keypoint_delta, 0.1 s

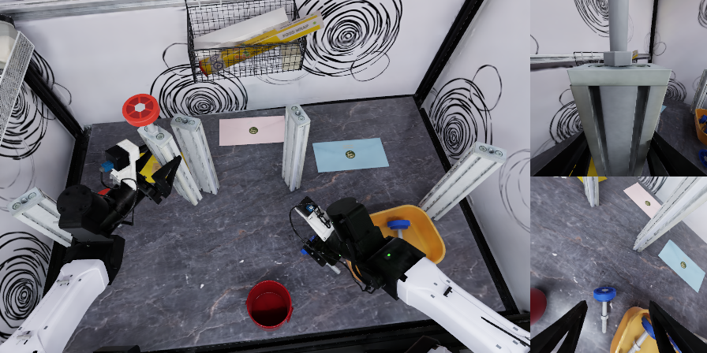R 114 717 273, -33 76 55, 68 -22 70, 80. L -212 551 372, 58 -8 81, 82 5 -57, 61. Camera 865, -1 87 50, 100 1 0

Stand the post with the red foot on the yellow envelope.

R490504500527519483521522477 L483497507450490542476489498
